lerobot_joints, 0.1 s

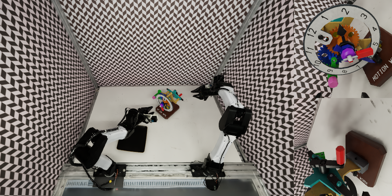R joints -13 114 102 -54 -47 39, 477 -285 186, 43 63 -64, -48 -44 -76, 34. L joints -34 85 34 40 13 63, 340 36 174, 67 -72 -20, -49 -22 -84, 39. Camera -120 56 881, 63 1 -78, 0 -100 -2
{"right_j1.pos": -13.1, "right_j2.pos": 114.2, "right_j3.pos": 102.3, "right_j4.pos": -54.0, "right_j5.pos": -47.0, "right_j6.pos": 39.3, "right_grip.pos": 37, "left_j1.pos": -33.7, "left_j2.pos": 84.8, "left_j3.pos": 33.7, "left_j4.pos": 40.0, "left_j5.pos": 12.7, "left_j6.pos": 62.7, "left_grip.pos": 43}

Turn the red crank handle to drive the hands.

{"right_j1.pos": -13.3, "right_j2.pos": 112.8, "right_j3.pos": 102.4, "right_j4.pos": -55.5, "right_j5.pos": -47.2, "right_j6.pos": 38.1, "right_grip.pos": 37, "left_j1.pos": -33.7, "left_j2.pos": 84.9, "left_j3.pos": 33.7, "left_j4.pos": 40.0, "left_j5.pos": 12.7, "left_j6.pos": 62.7, "left_grip.pos": 44}
